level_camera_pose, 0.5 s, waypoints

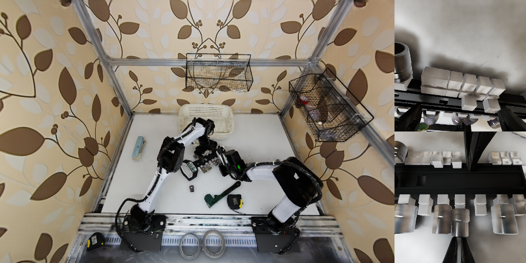R 131 868 442, -37 76 54, 84 2 53, 4. L 55 857 499, 21 95 -23, 68 2 73, 89. Camera 890, -1 78 62, 100 1 0
R533717360463576554584502553004 L514714375521595477568502573089

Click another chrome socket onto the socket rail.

R532716362463574556584502554002 L514718373520595475569504572090
